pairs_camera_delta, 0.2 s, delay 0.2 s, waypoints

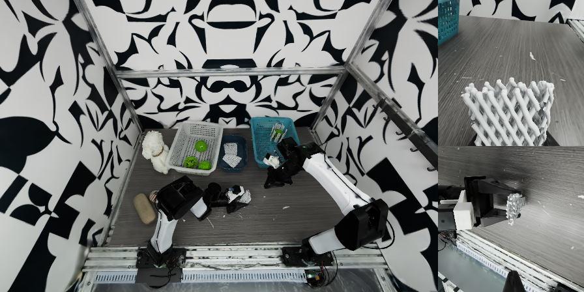R 201 167 779, -48 62 62, 86 21 46, 0. L 123 262 896, 96 5 28, 16 73 -67, 42. Camera 907, 0 -63 -78

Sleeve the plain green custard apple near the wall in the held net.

R: position x=-11 y=-7 z=+5 rotation rx=+0.5 ry=-0.1 rz=+0.4 | L: position x=+3 y=-4 z=-6 rotation rx=+3.9 ry=+2.8 rz=-0.9 grip=-1
